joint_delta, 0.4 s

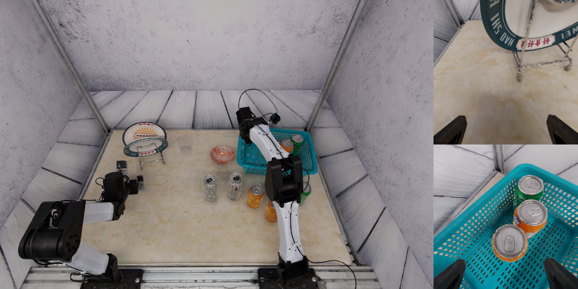R joints 15 130 120 -57 45 62, 532 -296 165, 44 -62 -65, -84 -54 -5, 87. L joints 0 88 24 34 -7 0, 384 329 70, 86 12 -50, 11 -99 -6, 88. Camera -140 -64 884, 66 0 -75, 0 -100 -1

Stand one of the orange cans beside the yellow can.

R492557569435516519501
